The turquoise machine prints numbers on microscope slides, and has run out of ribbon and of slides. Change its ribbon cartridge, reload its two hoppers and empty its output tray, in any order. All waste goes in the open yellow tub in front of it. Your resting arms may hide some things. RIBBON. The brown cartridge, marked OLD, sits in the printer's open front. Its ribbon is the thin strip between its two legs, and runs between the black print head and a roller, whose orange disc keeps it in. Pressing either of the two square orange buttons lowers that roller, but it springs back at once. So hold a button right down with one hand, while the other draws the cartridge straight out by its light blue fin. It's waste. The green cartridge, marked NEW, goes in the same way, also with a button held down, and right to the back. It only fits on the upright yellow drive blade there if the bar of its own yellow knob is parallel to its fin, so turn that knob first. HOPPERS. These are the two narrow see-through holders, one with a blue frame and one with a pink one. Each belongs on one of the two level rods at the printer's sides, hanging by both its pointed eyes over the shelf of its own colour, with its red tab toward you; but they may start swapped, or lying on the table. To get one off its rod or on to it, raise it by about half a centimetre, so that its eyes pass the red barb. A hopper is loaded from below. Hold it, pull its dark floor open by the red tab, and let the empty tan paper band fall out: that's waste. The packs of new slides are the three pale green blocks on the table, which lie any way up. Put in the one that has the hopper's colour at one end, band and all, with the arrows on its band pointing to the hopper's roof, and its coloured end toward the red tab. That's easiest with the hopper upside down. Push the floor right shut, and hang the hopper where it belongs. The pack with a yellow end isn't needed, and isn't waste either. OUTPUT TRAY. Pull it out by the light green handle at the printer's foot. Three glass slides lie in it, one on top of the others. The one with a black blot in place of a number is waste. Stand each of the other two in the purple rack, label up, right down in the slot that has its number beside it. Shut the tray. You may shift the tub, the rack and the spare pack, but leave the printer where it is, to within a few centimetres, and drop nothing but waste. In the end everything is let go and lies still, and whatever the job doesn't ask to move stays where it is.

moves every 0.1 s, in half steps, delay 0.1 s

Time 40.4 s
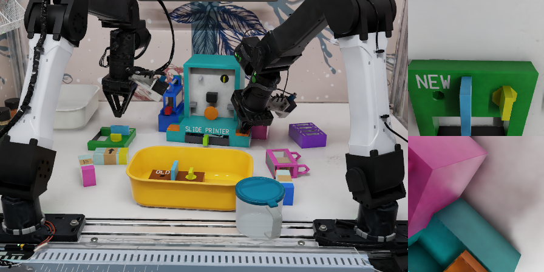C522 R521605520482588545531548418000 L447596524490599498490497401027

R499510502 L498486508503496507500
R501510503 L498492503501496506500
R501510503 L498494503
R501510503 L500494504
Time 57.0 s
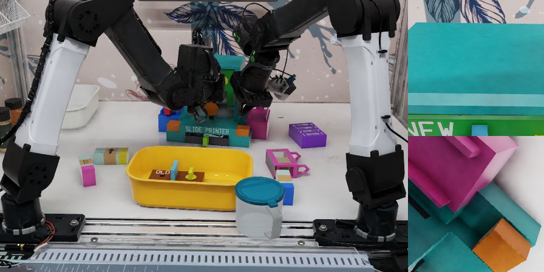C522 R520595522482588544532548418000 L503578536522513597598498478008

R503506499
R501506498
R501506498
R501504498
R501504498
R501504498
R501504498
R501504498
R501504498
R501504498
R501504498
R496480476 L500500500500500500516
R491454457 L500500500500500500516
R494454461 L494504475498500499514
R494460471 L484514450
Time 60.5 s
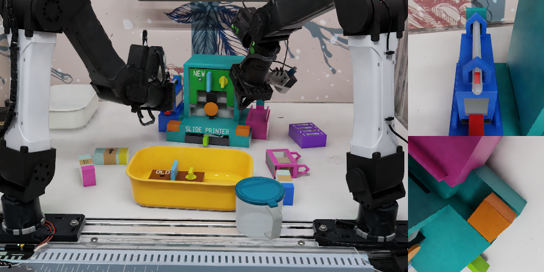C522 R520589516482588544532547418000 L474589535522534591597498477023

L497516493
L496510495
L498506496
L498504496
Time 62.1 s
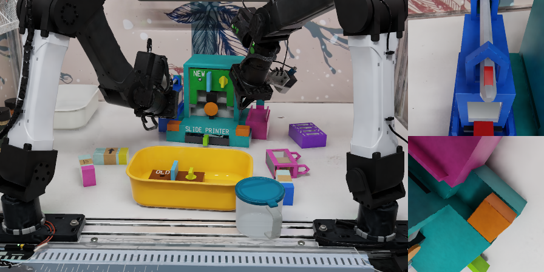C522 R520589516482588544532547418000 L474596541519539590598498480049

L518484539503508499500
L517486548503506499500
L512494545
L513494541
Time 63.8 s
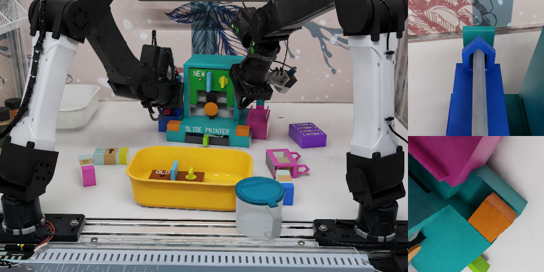C522 R520589516482588544532547418000 L477593552521536591598498478049

hold
hold
L500498500501500498471
L500500500500500500471
L500500500500500500484
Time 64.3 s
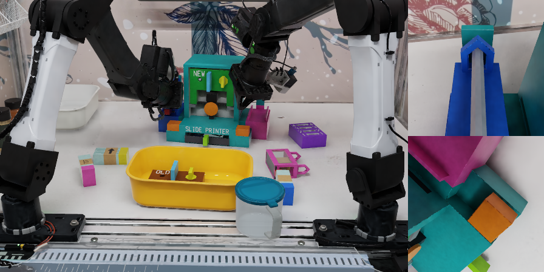C522 R520589516482588544532547418000 L477593552521537591598498478035

L500500500500500500488
L500500500500500500488
L500500500500500500488
L500494500
L500488500
L499482502
L499476502
L500472500
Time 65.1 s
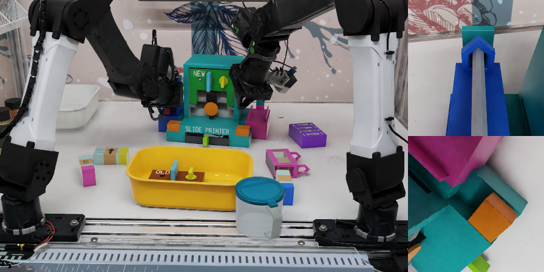C522 R520589516482588544532547418000 L477593552521537590598498478034

L500466500
L498460499
L499456497
L498450499
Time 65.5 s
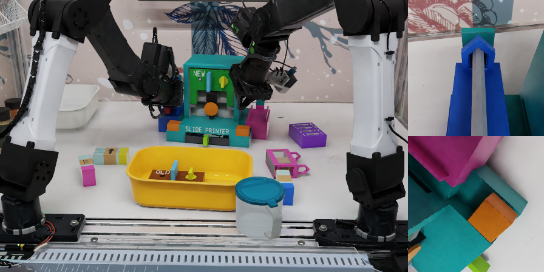C522 R520589516482588544532547418000 L477593553521539590598498478034

L498448499
L500450500505500496490
L502450501508500495490
L502452501509500494490
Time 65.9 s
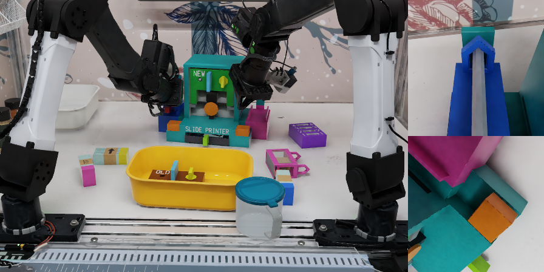C522 R520589516482588544532547418000 L477593552520541589598499478034

L502452501509500494490
L502452501509500494490
L502452501509500494490
L501454503510500495490
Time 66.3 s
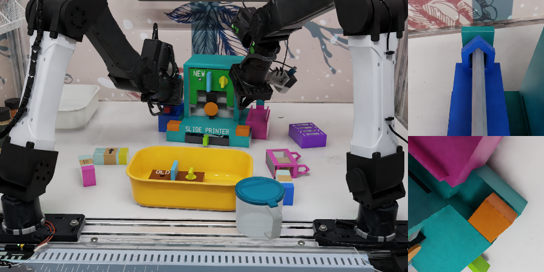C522 R520589516482588544532547418000 L477592552521541589598499478034

L502460504510500495490
L500470500510500495490
L500472496510500495490
L499476490510500495490
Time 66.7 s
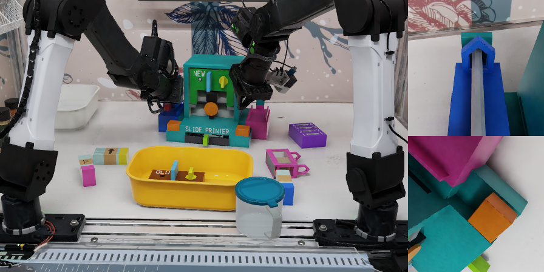C522 R520589516482588544532547418000 L477591552521542588597499477034

L498478487510498495490
L499480486510498495490
L501482487510498495490
L498484487510498495490
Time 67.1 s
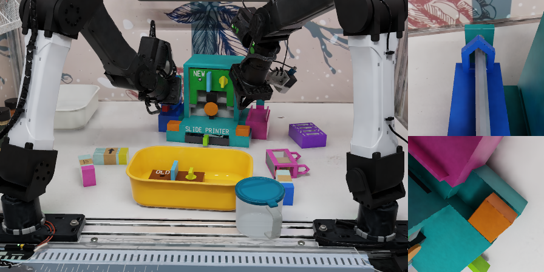C522 R520589516482588544532547418000 L476591549521542588597499477034

L498486487510498495490
L498486485510498495490
L497488482509496496490
L497488482509496496490
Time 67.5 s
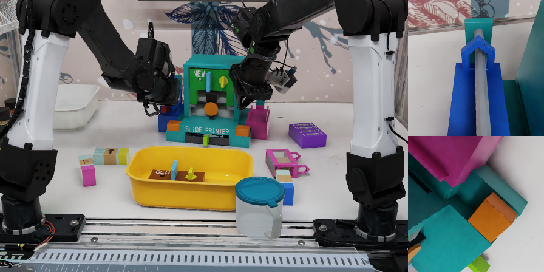C522 R520589516482588544532547418000 L475591547522541589597498476034

L497488482508496495490
L500492481507496497490
L498494480507496497490
L498494480507496497490
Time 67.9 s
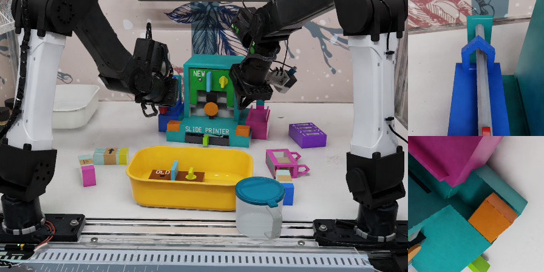C522 R520589516482588544532547418000 L475590545522540589597498477034

L499496478507496497490
L499496478507496497490
L498496480507496497490
L499496483505496496490
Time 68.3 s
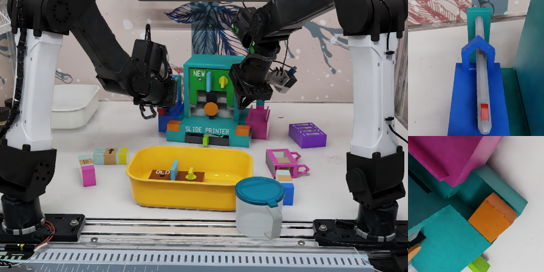C522 R520589516482588544532547418000 L474590542522540589597499477034

L499496483505496496490
L500498481505496496490
L499498478505496496490
L499498478507496497490
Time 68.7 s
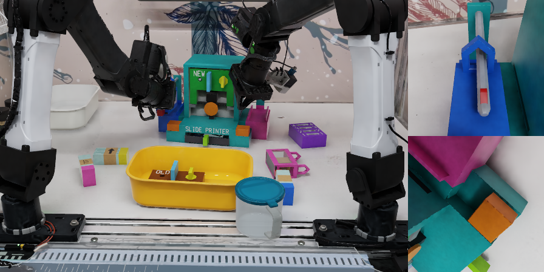C522 R520589516482588544532547418000 L474590539522540589597498477034

L499498478507496497490
L499498478507496497490
L499498478505496496490
L499500478505496496490
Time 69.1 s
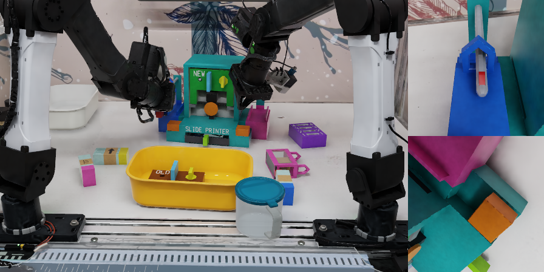C522 R520589516482588544532547418000 L473590536522540589597499477034

L496500479505496496490
L496500479505498496490
L498500480504498498490
L501500487504496498490
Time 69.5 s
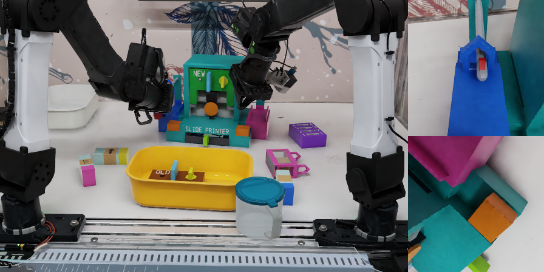C522 R520589516482588544532547418000 L472590533522539589597498477034

L502500492504496498490
L501500494505496496490
L501500494504498498490
L500500496504498498490
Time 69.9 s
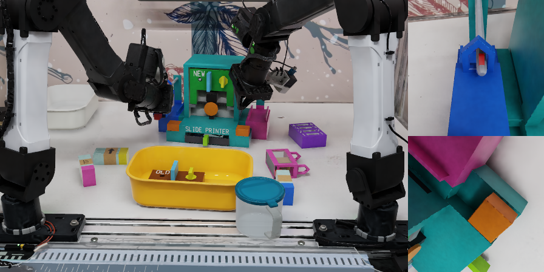C522 R520589516482588544532547418000 L472590533522539589597498477034

L502500497
hold
hold
hold
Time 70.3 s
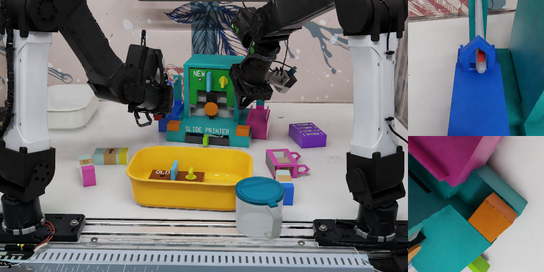C522 R520589516482588544532547418000 L472591532522539590597498478034

hold
hold
hold
R500500500500500500538 L496508479498500499490
R500500500500500500538 L493518458497500498490
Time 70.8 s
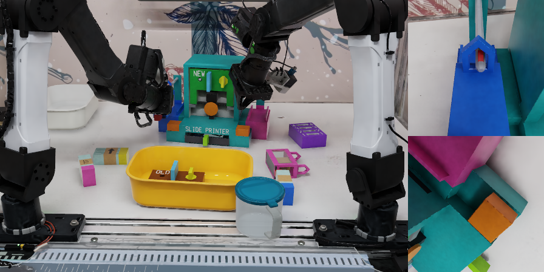C522 R520589516482588544532547418007 L472591532522538590597497478034

R500500500500500500525 L494508438495502497490
L493498428490506496490
R500492493512482484500 L501490437485510493490
R499484486524466468500 L506494448476516493490
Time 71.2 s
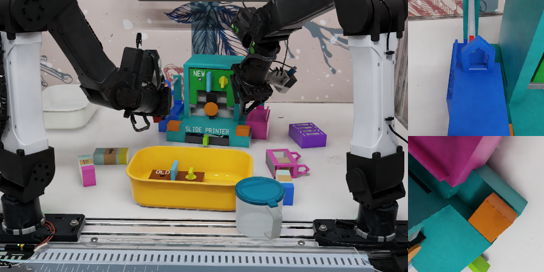C522 R520589516482588544533547418038 L473587524525534591597493476034

R490474470533448457500 L518506452466524491490
R488464458536440452500 L525518447456530487490
R484454453540436450500 L533528445445534483490
R483452452542434446500 L537530448437536480490
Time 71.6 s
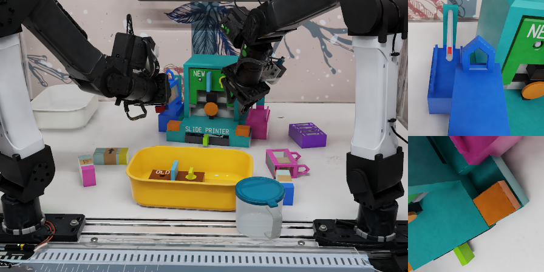C522 R516587511486585551560548437038 L476580517537536586593481468034

R482456449543434444500 L534534448429534478490
R485458448543434444500 L534542441421532475490
R486458449546436444500 L531542430413532473490
R486456449548436445500 L529538422410530471490
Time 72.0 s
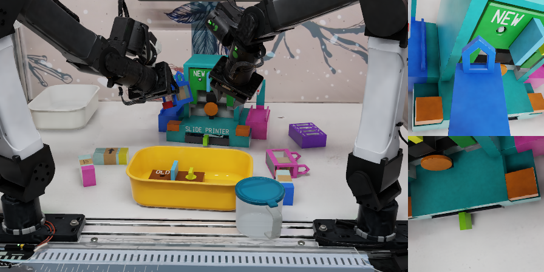C522 R511581501485577562588539474038 L481579514554547570584460463034

R482452449550438446500 L524532414406528470490
R480452448551438447500 L521530408401524470490
R480450448553440448500 L518528401394522470490
R480450445555440449500 L515526399388520472490
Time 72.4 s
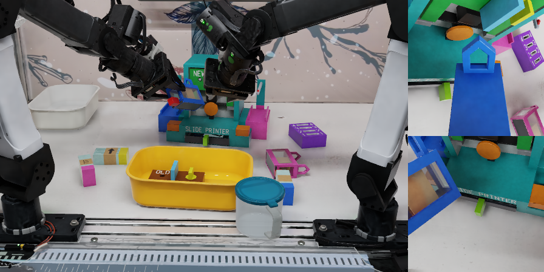C522 R506575490479566572598516514038 L485577507569555547571435472034

R479446443556442450500 L513522395385518474490
R478444440557442453500 L511512394382514475490
R479444438558446456500 L509504393379512475490
R479446438557448460500 L508498395376510476490
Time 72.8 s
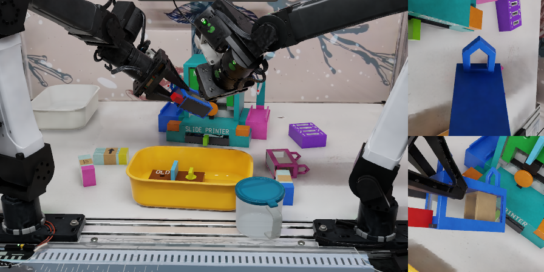C522 R501568479467553578587485547038 L488576498579558519560420499034

R482450437554454465500 L509498398376508480490
R484454438551456470500 L508496402377506483490
R483470447543462475500 L506496410383504487490
R479484457534466479500 L504494418390502489490
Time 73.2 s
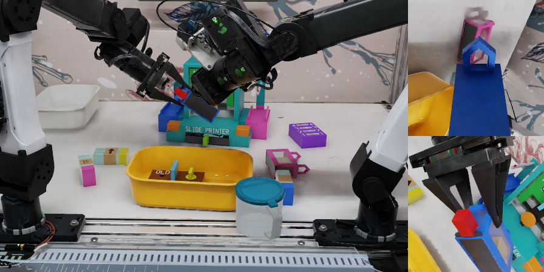C522 R497562467452540578566457562038 L491576490584554492553422533034

R474480465527472491500 L498494431411502492490
R471466466521474501500 L495496443428502496490
R479476496513488506500 L493492454444502496490
R488494528507500504500 L494490461454502495490
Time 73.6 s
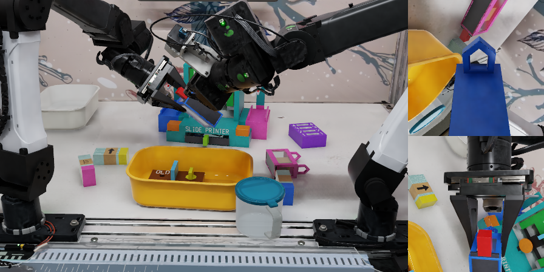C522 R493560462443534575552444564038 L492577485585548479551432552034

R494504529502504504500 L491490464458500495490
R495510520 L492490467460500497490
R493506503 L492492467462502498490
R494504501499498506500 L492492467463502496490
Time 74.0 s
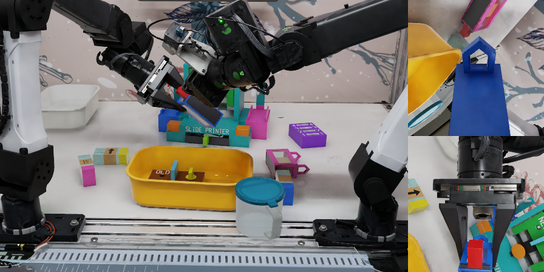C522 R493559465445532577552442562038 L492576484585547478551434555034

R494506501 L491492469466502498490
R496506500 L490494470471502498490
R497506501 L493492472477502500490
R499504502 L495496478483502501490
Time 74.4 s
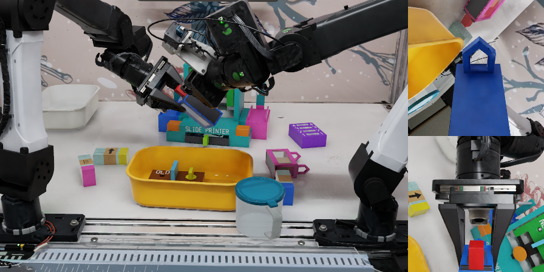C522 R492559465444531577553442562038 L492576482586543473550438561034

L494498482487502502490
L496502488492500502490
L497502493
L499504497
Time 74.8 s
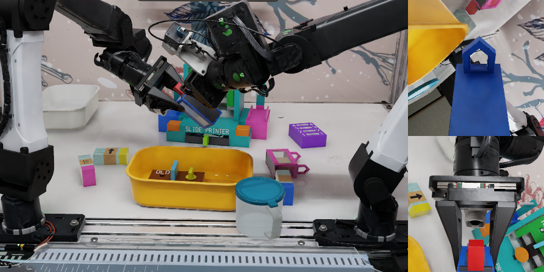C522 R492559465443531576553443563038 L492575480586541470550442564034

L498504499
L498504499
hold
L498504499
L498504499
hold
L498504499
hold
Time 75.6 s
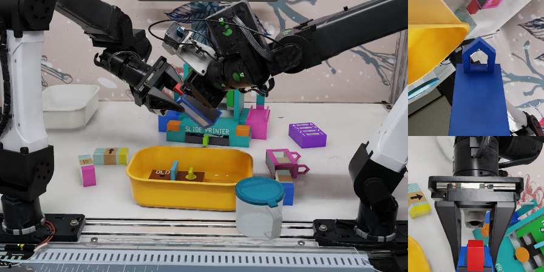C522 R492559465443531576553444563038 L491575480586541470550443565034

hold
hold
hold
R483516527499502497500
R467530555498502496500
